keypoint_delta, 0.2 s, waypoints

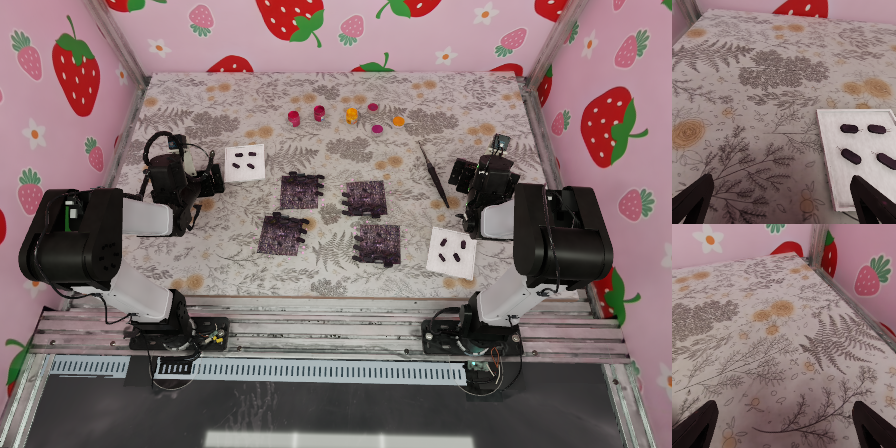R 340 764 547, 32 43 84, 94 0 -35, 97. L -350 773 556, -5 50 86, 100 -3 8, 97. Camera 832, -2 89 46, 100 2 0

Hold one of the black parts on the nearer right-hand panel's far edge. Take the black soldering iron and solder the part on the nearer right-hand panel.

R497498500524505483452505519 L511497505449509496529506493
